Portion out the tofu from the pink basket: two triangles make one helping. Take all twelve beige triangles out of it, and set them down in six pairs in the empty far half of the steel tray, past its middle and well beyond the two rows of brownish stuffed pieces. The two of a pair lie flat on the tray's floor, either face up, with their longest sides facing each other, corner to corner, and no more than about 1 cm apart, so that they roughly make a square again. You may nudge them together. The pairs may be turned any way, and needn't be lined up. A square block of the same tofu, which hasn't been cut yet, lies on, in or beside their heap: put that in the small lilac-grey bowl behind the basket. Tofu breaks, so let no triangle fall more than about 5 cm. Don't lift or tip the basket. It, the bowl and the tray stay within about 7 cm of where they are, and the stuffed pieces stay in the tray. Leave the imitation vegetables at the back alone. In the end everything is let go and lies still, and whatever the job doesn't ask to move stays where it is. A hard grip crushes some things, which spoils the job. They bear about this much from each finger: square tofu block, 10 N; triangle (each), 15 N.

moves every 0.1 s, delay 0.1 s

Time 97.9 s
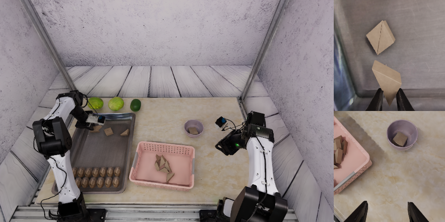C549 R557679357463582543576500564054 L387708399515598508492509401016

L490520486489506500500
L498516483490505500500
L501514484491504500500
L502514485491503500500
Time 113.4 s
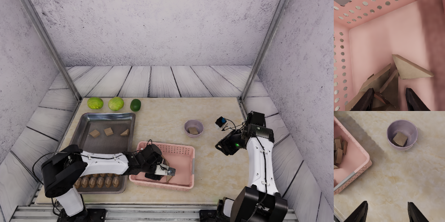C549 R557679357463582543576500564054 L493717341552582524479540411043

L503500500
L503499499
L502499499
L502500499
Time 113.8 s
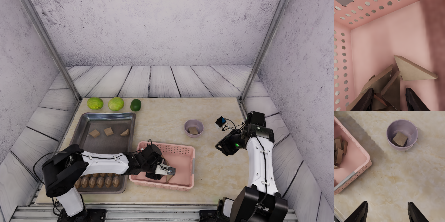C549 R557679357463582543576500564054 L493718342553581525479541411043

L502500499
L502500499
hold
hold
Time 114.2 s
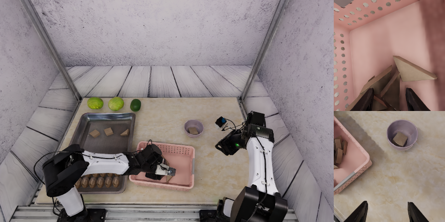C549 R557679357463582543576500564054 L493718341553581524478541411043

hold
hold
hold
L500499500500500500480
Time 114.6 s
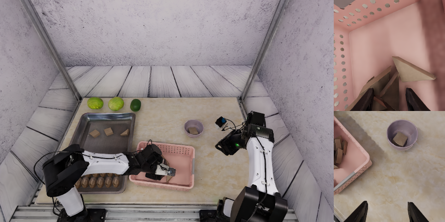C549 R557679357463582543576500564054 L494718341554581523478540411043

L500499500500500500480
L500499500500500500489
hold
hold
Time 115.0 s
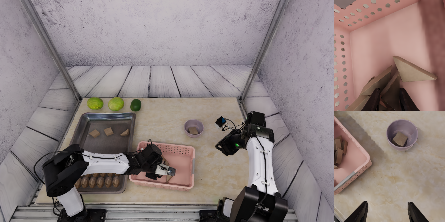C549 R557679357463582543576500564054 L494718341554581523478540411024

hold
L500496500
L500492500500500499500
L501479500503500494500
L501467501506500490500
L501462500507500487500
L502462502508500486500
L503474503506500490500
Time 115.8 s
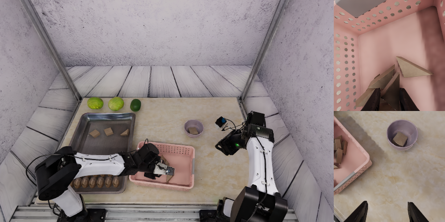C549 R557679357463582543576500564054 L493712341559577526480545413024

L503484502504500493500
L502490501503500496500
L501491501502500496500
L501491501502500497500
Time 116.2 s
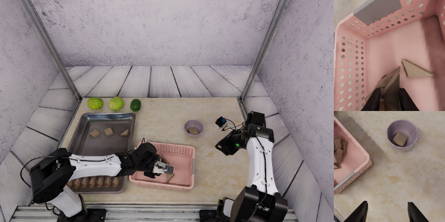C549 R557679357463582543576500564054 L494709341562574528482548414024

L501491501502500497500
L501491501502500497500
L501493501502500497500
L501496500
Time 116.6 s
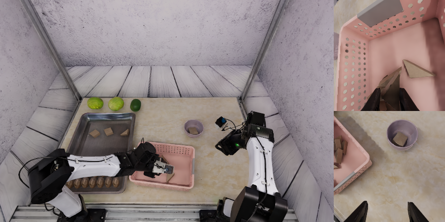C549 R557679357463582543576500564054 L494707341563572528483549415024

hold
hold
hold
L497490501498499501500
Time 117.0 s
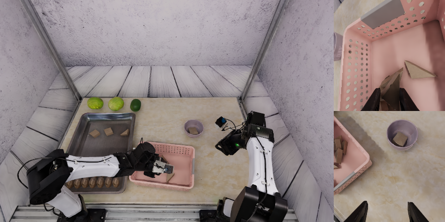C549 R557679357463582543576500564054 L494706342564571529484550415024

L495480502495498502500
L487459506490496503500
L482441511486495504500
L462449517482494505500
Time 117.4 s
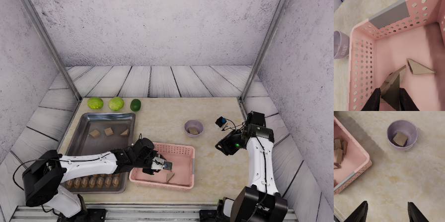C549 R557679357463582543576500564054 L493699344564572528485547413024

L443470517478494508500
L425500516474495512500
L421514514472497514500
L423514514473499512500
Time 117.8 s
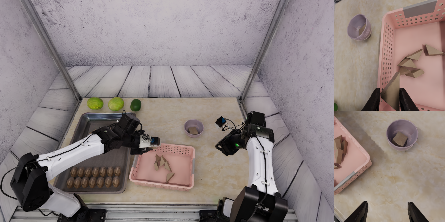C549 R557679357463582543576500564054 L476684357559577526496535406024

L427513515474500510500
L428513514473501509500
L428510513473501508500
L431514512474501507500
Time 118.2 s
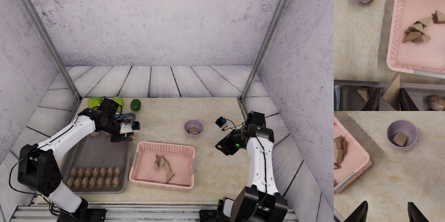C549 R557679357463582543577500564054 L450686370549586516503516401024

L433519509474500507500
L438533505473500507500
L441543505473499507500
L442552505473498508500
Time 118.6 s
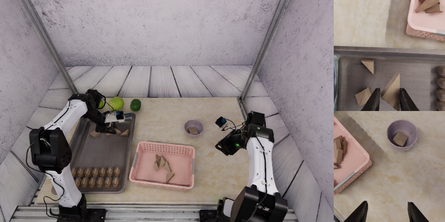C549 R557679357463582543577500564054 L427691382543590504509500400024

L442555507474497509500
L451548503477497508500
L459541497480498507500
L474531488484500504500
